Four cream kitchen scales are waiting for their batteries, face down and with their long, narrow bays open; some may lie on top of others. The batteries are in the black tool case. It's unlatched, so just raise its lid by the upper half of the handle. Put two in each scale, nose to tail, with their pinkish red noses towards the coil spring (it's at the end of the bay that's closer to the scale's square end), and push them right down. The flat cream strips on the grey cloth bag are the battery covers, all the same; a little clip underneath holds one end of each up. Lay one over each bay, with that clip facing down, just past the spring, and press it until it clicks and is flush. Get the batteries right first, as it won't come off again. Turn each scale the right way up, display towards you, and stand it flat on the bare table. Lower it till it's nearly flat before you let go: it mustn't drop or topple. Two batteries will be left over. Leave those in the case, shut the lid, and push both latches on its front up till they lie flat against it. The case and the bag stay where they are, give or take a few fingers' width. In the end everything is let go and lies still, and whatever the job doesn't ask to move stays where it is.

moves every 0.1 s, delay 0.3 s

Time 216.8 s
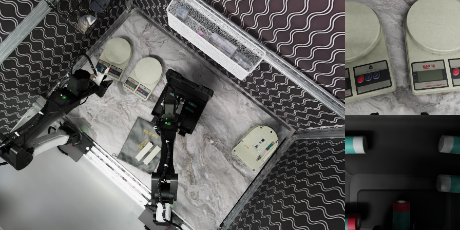C584 R508771285520589541589501455026 L424741322540572556579504438035

R502498504
R501498504
R501498504
R501498503501498501494
R501498501500498501494
R501498501500499500488
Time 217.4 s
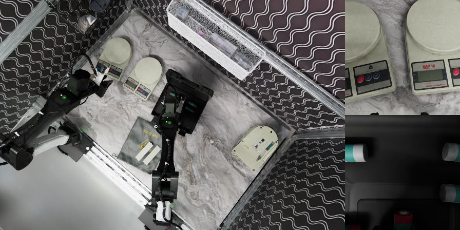C584 R508772287519589542590502456026 L424741322540572556579504438035

R501498500500500500489
R500498500500500500491
R499498500500500500492
R500498500500500500495
R500498500500500500495
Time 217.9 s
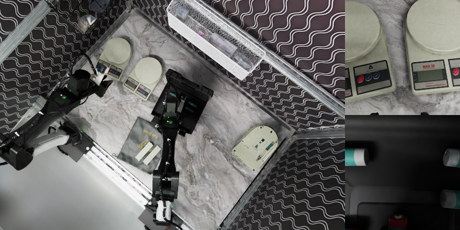C584 R508772288518589542590502457014 L424741322540572556579504438035

R500498500501500500504
hold
hold
hold
hold
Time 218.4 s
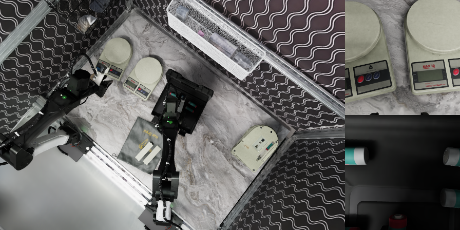C584 R508772287518589542590502457013 L424741322540572556579504438035

R500491502502500500500
R500484503504500499500
R500472505507501499500
R500459507510501499500
R503446495511507498500
R505437482511512498500
R514449460506528499500
R521467444501541500500
R525487432496552502500
R527499425492559503500
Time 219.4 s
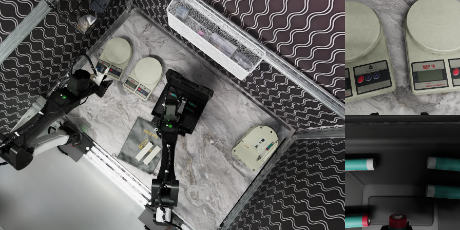C584 R509759286521585548588506453013 L424741322540572556579504438035

R527499424492562503500
R529493424493564502500
R532486433497564500500
R535484440499564499500
R537493448500559499500
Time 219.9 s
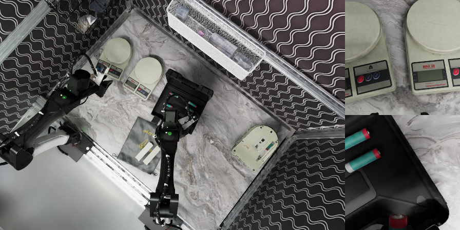C584 R516755264540589524546504411013 L424741322540572556579504438035

R535505454500554499500
R529518462499543499500
R523524469499534499500
R516531474497523499500
R510538473495517500500
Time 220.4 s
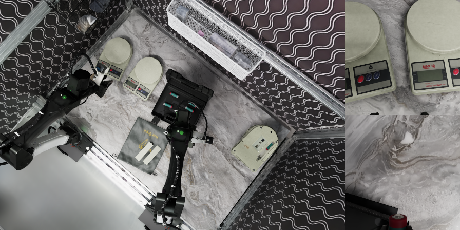C584 R527751250544590498477509403013 L424741322540572556579504438035

R506542474493511500500
R503540478493508500500
R502532483495506500500
R502526487496505500500
R501522487495504500500
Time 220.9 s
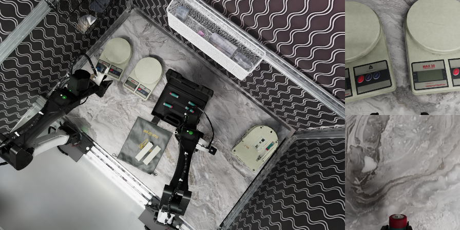C584 R532763242541590486453508412013 L424741322540572556579504438035

R499521486494503500500
R498516485493502500500
R498511485493502500500
R498507487494502500500
R498506487494502500500
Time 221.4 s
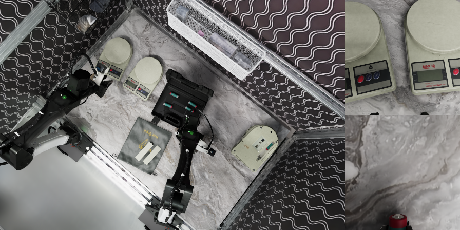C584 R533770241541590484450507414013 L424741322540572556579504438035

R498506487494501500514
R498506487494501500514
R498505487494501500510
R499503490495501500500
R500500493496501499500
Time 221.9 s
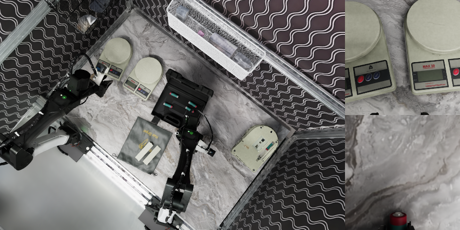C584 R533772240540590483450506414021 L424741322540572556579504438035

R500500495
R501500496
R501500498
hold
hold
